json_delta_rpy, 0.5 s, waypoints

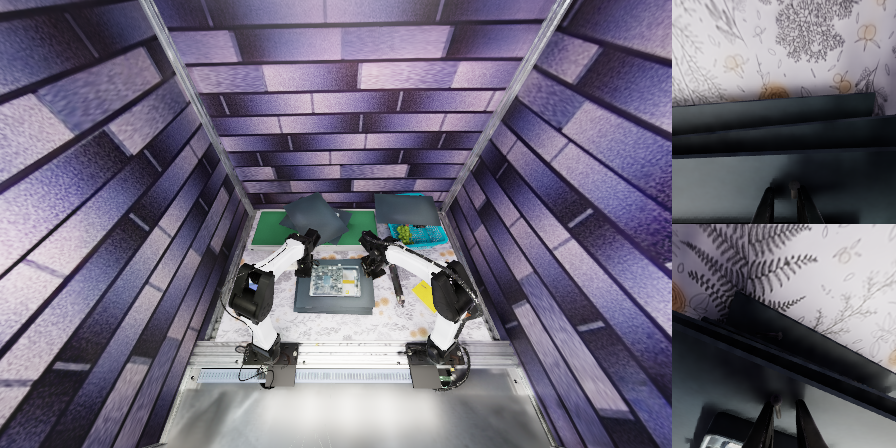R 288 -78 82, 3 17 -98, -89 -44 -11, 17. L 291 197 82, -1 7 -100, 100 -5 -2, 17. Camera -99 47 920, 63 1 -78, 0 -100 -2

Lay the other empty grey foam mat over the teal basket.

{"right": {"position": {"x": 24.2, "y": 21.4, "z": 48.9}, "rotation": {"roll": 10.8, "pitch": -10.8, "yaw": 6.1}, "grip": 0.18}, "left": {"position": {"x": -9.8, "y": 55.0, "z": 29.9}, "rotation": {"roll": 3.2, "pitch": -1.2, "yaw": 4.2}, "grip": 0.18}}
